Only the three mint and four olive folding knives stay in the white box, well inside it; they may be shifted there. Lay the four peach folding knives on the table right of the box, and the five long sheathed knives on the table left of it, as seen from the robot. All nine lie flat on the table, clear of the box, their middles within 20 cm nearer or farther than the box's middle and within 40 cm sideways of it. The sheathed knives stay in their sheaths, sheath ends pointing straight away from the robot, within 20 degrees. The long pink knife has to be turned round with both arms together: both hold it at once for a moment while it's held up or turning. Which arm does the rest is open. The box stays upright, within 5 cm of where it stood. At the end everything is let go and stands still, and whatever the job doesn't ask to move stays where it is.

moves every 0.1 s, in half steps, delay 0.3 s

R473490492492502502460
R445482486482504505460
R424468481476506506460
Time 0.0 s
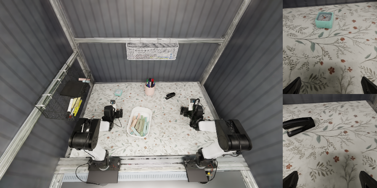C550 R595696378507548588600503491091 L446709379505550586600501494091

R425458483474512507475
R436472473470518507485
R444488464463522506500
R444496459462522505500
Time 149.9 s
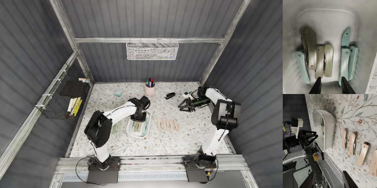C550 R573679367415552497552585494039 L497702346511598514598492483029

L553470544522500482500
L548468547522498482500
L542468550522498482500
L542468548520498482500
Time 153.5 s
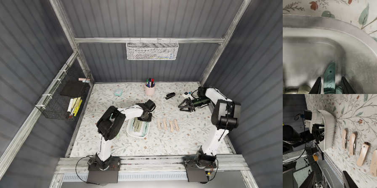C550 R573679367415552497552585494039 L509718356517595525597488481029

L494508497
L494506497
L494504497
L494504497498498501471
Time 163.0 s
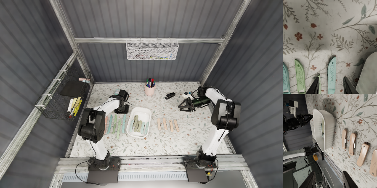C550 R573679367415552497552585494039 L464705368503596528600496501035

L492492477492500502500
L496488488
L496488493
L498488496
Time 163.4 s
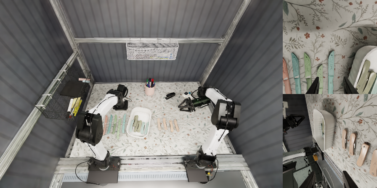C550 R573679367415552497552585494039 L463695367503596527600496502035

L498486501
L499486503
L500488504
L501490506
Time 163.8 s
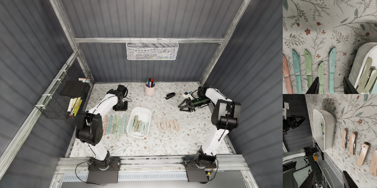C550 R573679367415552497552585494039 L463695365502597524600497502035

L503494505
L502498504
hold
hold
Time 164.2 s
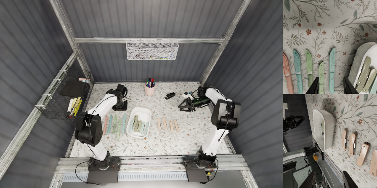C550 R573679367415552497552585494039 L462694365503597526600497502035

hold
hold
hold
hold
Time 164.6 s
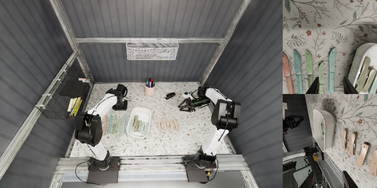C550 R573679367415552497552585494039 L462693366503597526600497502035

hold
hold
hold
hold
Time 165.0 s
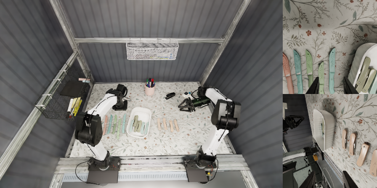C550 R573679367415552497552585494039 L462693366503597526600497502035

hold
hold
hold
hold
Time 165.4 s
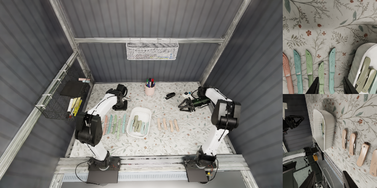C550 R573679367415552497552585494039 L462693366503597526600497502035

done
